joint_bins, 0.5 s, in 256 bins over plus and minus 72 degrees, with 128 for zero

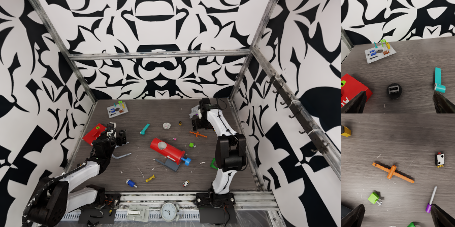R joints 5 103 87 -61 2 -1, 383 -272 122, 21 -1 -98, 10 -99 3, 90. L joints -13 67 20 32 -11 2, 354 252 147, 96 -3 -29, -6 -99 -8, 90. Camera -133 -87 921, 62 1 -78, 0 -100 -2

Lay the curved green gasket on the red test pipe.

111 101 94 123 125 69 255 128 128 128 128 128 128 255
